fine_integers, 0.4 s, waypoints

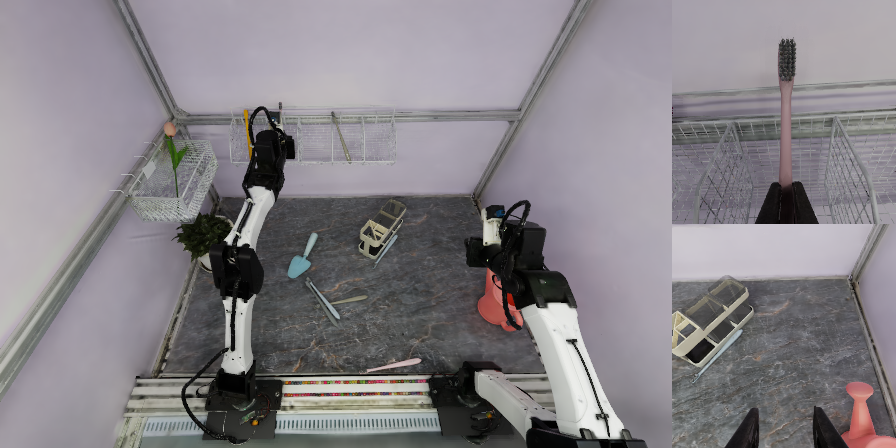R 300 -315 288, 81 -3 -59, -3 -100 0, 36. L 672 223 378, 100 -1 -3, -1 -100 -6, 9. Camera -114 54 884, 63 -1 -78, -1 -100 0
29989,-31485,28784,27836,-459,14199,3568,67190,22297,37837,-22207,779,-21642,925

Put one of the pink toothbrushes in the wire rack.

29997,-31485,28772,27850,-458,14172,3626,68475,22470,35924,-22391,993,-21430,646
